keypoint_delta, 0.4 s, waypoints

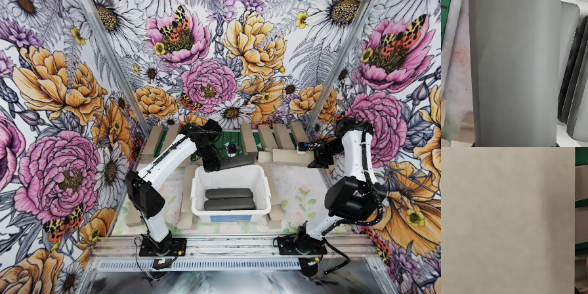R 386 615 472, -32 91 26, 14 -22 97, 70. L -37 628 456, 28 95 12, 21 6 -98, 46. Camera 853, -2 74 67, 100 3 0

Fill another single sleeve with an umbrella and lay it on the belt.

R500500500497498504496502492 L499499499499498512504499490
